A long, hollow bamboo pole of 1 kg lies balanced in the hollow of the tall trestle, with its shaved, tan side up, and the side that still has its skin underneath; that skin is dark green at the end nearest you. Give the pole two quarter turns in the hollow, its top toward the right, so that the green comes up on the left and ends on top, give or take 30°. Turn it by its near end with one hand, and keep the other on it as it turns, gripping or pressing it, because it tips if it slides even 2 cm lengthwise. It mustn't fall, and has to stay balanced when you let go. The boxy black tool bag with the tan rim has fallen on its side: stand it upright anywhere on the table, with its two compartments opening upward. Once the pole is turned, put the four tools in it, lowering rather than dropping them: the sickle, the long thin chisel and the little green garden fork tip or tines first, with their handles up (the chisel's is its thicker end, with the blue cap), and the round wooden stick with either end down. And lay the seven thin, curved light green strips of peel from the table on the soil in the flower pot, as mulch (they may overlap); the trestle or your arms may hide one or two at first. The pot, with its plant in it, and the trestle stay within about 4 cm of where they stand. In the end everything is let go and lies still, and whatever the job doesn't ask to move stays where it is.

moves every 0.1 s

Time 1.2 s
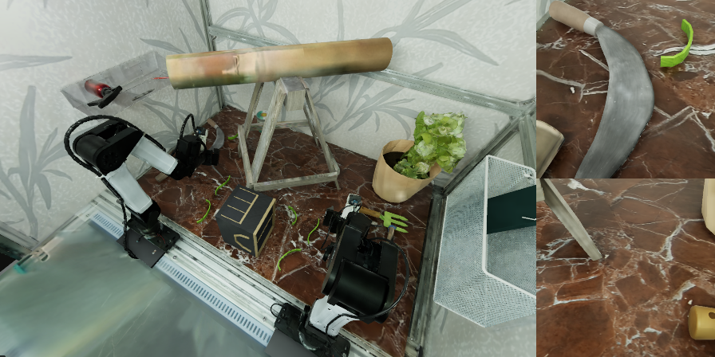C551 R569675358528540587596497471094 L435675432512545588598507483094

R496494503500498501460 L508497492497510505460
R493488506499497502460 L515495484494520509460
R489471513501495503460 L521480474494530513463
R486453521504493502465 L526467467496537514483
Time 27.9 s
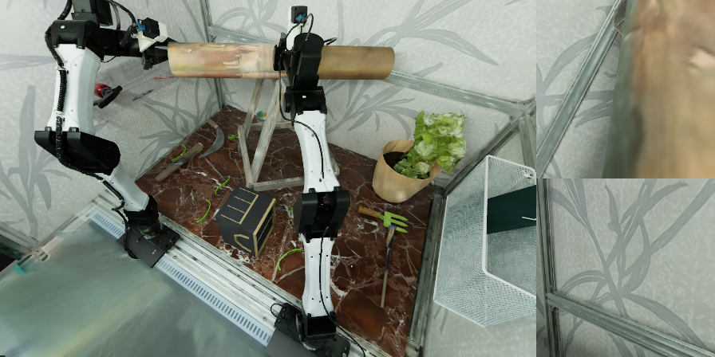C551 R511561427481478596598500519020 L438570424583530548513573433025

R497501500 L499517489489497502500
R497501500 L499517490489497502500
R497501500 L499515491491498501500
R497501500 L500513492492499501500
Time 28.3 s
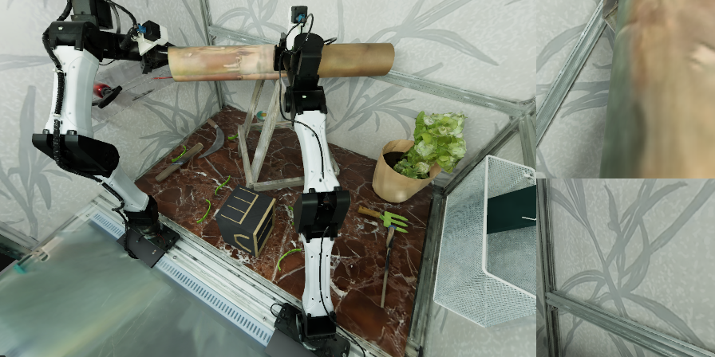C551 R512561427482478596598500519020 L437573421581534548514569429025

R497501500 L500511494493499501500
R497501500 L500509496494500501500
R497501500 L501508496495500500500
R497501500 L501507496496500500500
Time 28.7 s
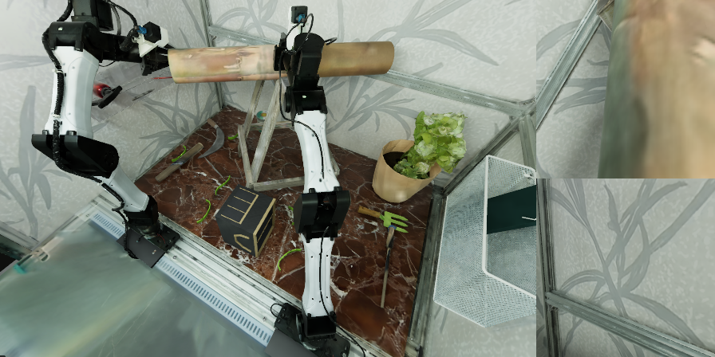C551 R512561427482478596598500519020 L437574420580536548514567427025

R497501500 L501506497496500500500
R497501500 L501505497497500500500
R497501500 L501504498
R497501500 L500503499
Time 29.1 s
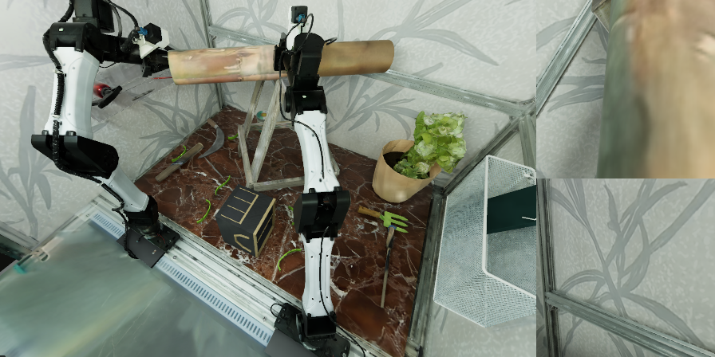C551 R512561427482478596598500519020 L437575420580537547514565425025

R497501500
R497501500
R497501500
R497501500
R497501500
R497501500 L500499500500501500475
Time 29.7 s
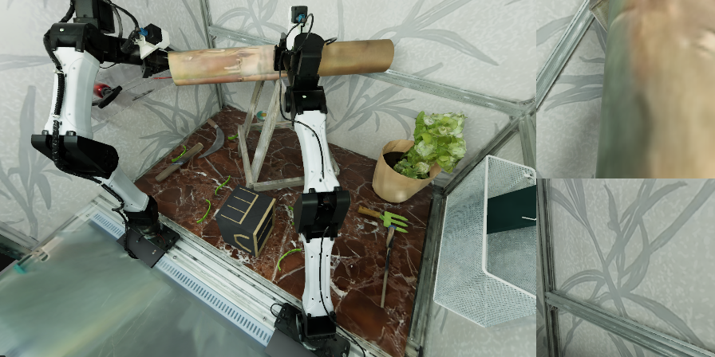C551 R512561427482478596598500519020 L437576420580537547515563424020

R497501500 L500499500500500500475
R497501500 L500498501502501501486
R497502500 L500496504505501501488
R497502500 L500495504506501502489
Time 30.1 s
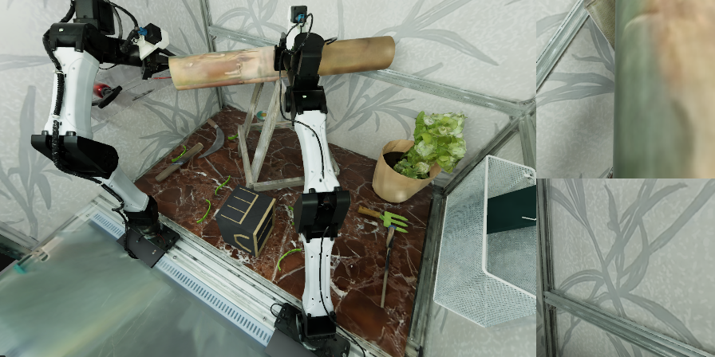C551 R512561427482478596598498518020 L437577419580538546516560422012

R497502500 L500496504506501502489
R497502500 L500495504506501501490
R497502500 L500496504505501501490
R497502500 L500496504505501501490
R497502500 L500496503505501501490
R497502500 L500496503505501501490
R496501500 L500497503504501501490
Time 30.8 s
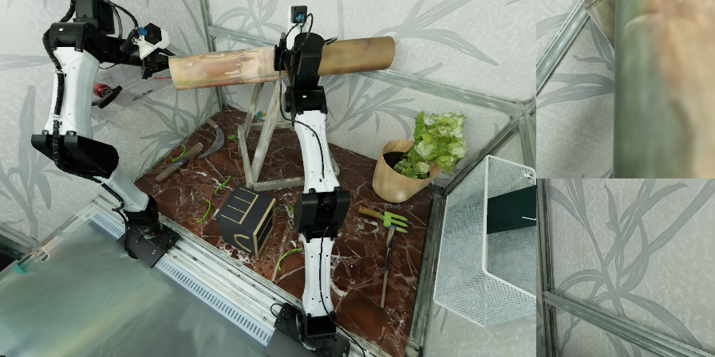C551 R512561427482478596598498518020 L437576419580538546515562423012

R497501500 L500497503504501501490
R496502500 L500498502
R496501500
R496501500
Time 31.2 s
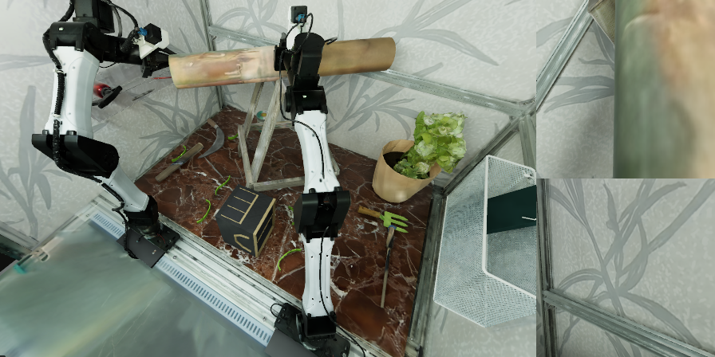C551 R512561427482478596598498518020 L437575419580537546513564425012

R496501500
R496501500
R496501500
R496506500497498500500 L500496501505499500490
R496510499494498500500 L500493503511499501490
R496512497492498500500 L500488503519499503490
R497515496490498499500 L499484502526498504490
R497517494488498499500 L499481500532498505490
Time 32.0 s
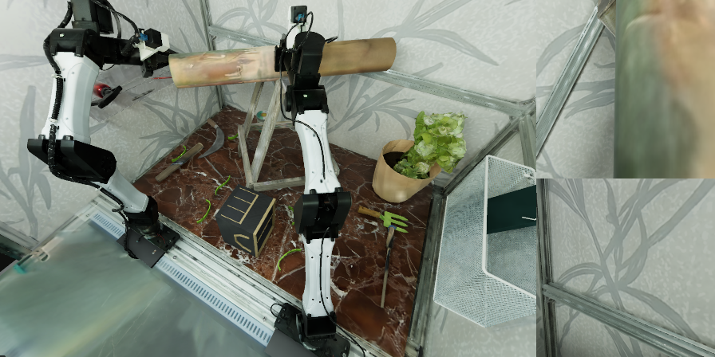C551 R512561426482481596598498518020 L437574420580533550512573432012

R497518493487498499500 L499480497535498505490
R497518492487498500500 L499479495535498505490
R497518491488498500500 L499480494535498505490
R497517490488498500500 L499481492534498505490
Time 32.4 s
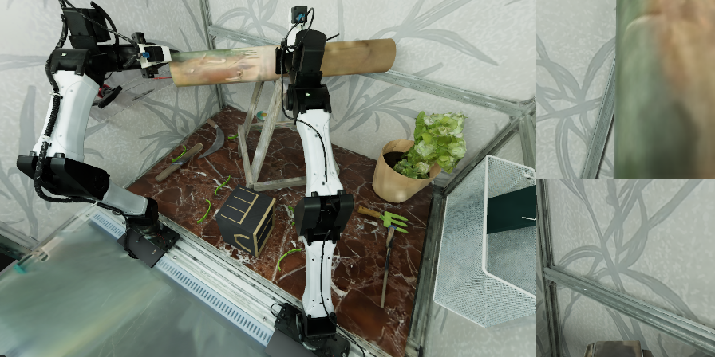C551 R513564424482489598598498518020 L438571418579519559506592462012

R497517490488498499500 L499482491534497504490
R497517489488498499500 L499483489533497504490
R497516488488498499500 L499484488533498504490
R498516488488498499500 L499485487532498504490
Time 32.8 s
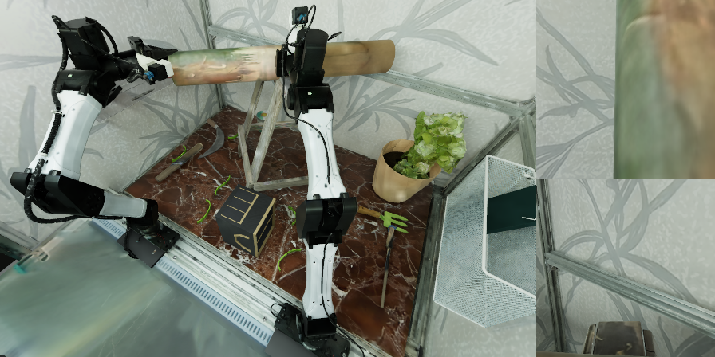C551 R513565421482495598598499518020 L438569415578504563501600493012

R498516488488498499500 L499486486532498504490
R498516488488498499500 L499487485532498504490
R498516488488498499500 L499488484533498504490
R498517488488499498500 L499489483533498503490
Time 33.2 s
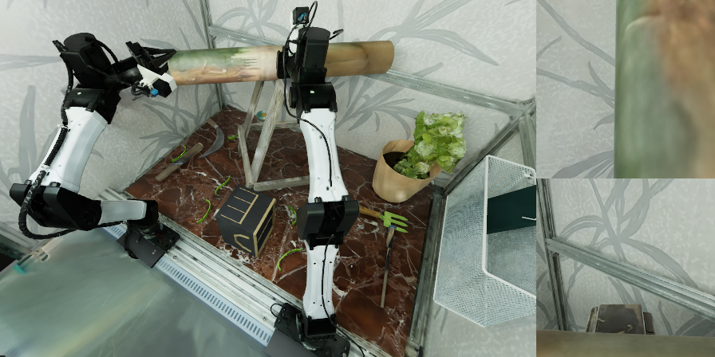C551 R513566419481501598598499519020 L438568412578491562495598519012

R498518488488499498500 L499490482533498503490
R498518489488499498500 L499491482532499503490
R498518489488499498500 L499492481532499504490
R498518491489499499500 L499495482529499503490
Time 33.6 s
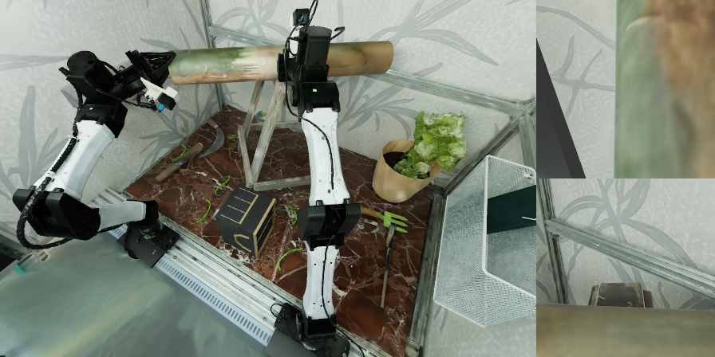C551 R514568416481508598598499519020 L439568409579477557490587549012

R497516492491499499500 L500498483525500502490
R497512494493499499500 L499502488516500501490
R497510496495499499500 L499506493509500501490
R496507497496499500500 L499505495
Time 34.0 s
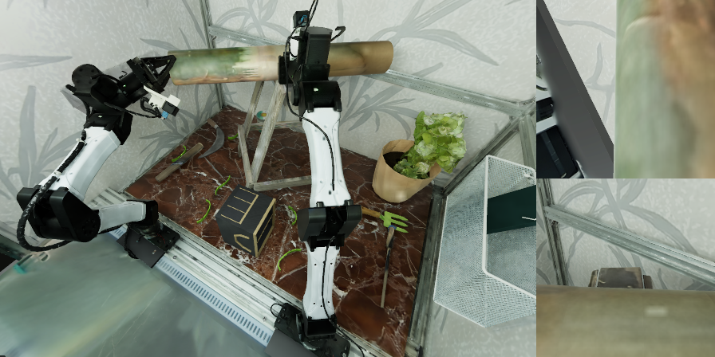C551 R514570415482513597598499519020 L439568406580468551487574566012

R496506498497499500500 L499504496
R496506498 L499504497
R496505499 L498505498496501498490
R496505499 L498505498496501498490
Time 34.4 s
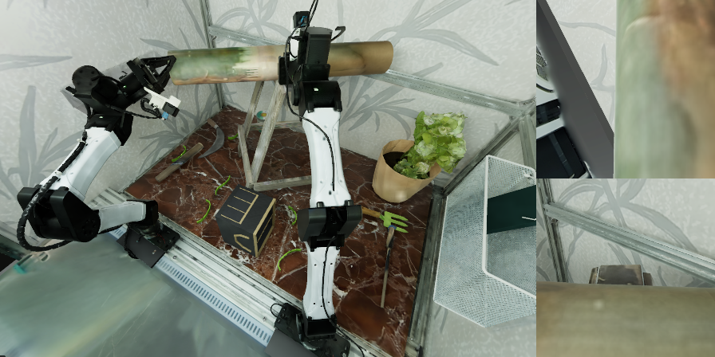C551 R514571414482514597598499519020 L439568406580467550486571569012

R496505499 L498505498495501498490
R496505499 L499504498495501498490
R496505499 L499503498495501498490
R496505499 L499503499495500499490
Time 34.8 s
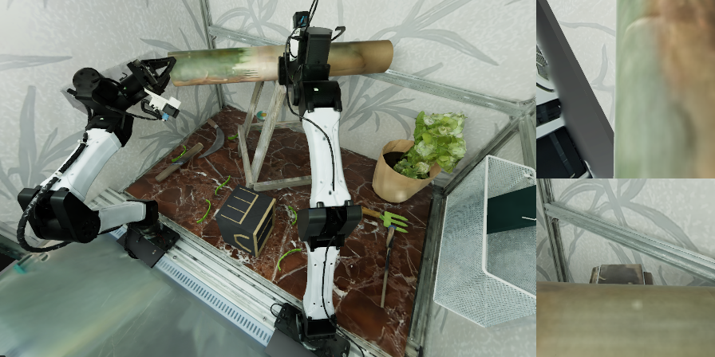C551 R514571414481514597598499519020 L439569406580467550487571569012

R496504499 L499502499496500499490
R496504499 L499501500496500499490
R496504499 L499501501497500498490
R496504499 L499500502497500498490
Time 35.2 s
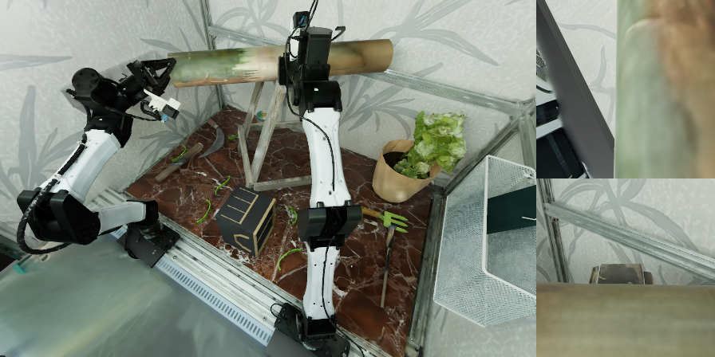C551 R514571414481514597598499519020 L439569405580468550487572568012

R496504499 L499500502497500498490
R496504499 L499500502497500498490
R496504500 L499500502497500498490
R496504500 L499500502497500498490
R496504499 L499500502
R496504499
R497495493501499500500
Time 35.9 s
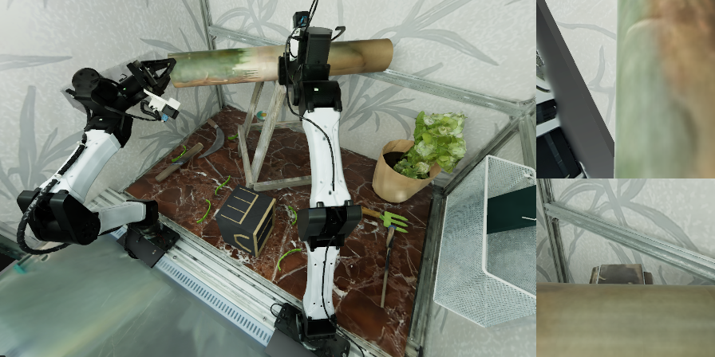C551 R514571414481514597598499519020 L439570405580468551487573567012

R498486487504499501500
R500478474505498501500
R502469463505498501500
R503459451506498501500
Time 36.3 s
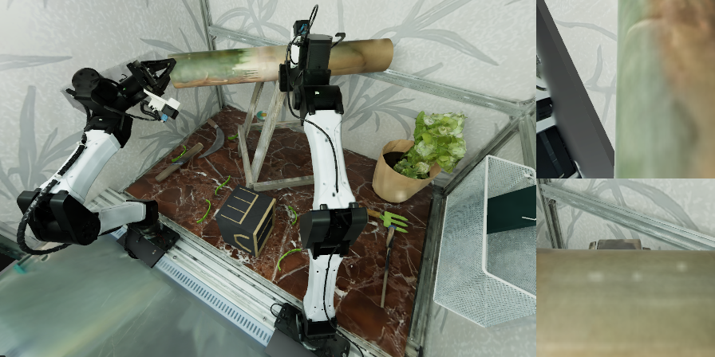C551 R515576412482520596598499519020 L439570405580468551488575565012

R503442440509498502500
R504438430509498502500 L499498501503499501490
R504434426510498503500 L499498501503499501490
R503425433516497503500 L500498500503499501490
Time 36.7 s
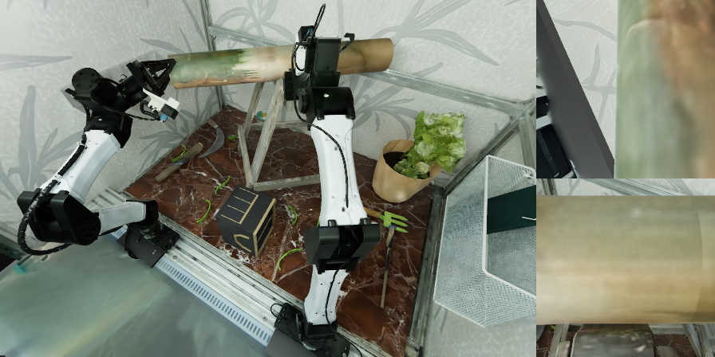C551 R518577400483531594598500517020 L439570405580469551489576564012

R501419439520497503500 L500498500504499501490
R499422453522497503500 L501498500504499501490
R495427463522497503500 L501498500504499501490
R494431469521496503500 L500498500504499501490
